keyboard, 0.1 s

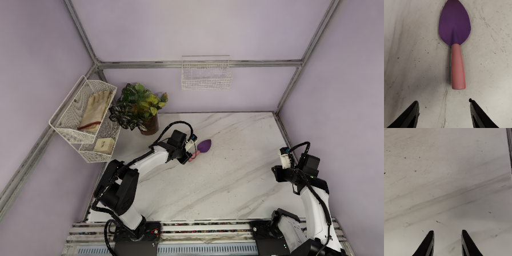R 411 757 360, -7 77 63, 100 1 9, 32. L -41 790 470, 28 85 45, 67 16 -72, 60. Camera 888, 0 77 63, 100 0 0

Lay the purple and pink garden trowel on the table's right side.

L> d4 f2 w2 l1
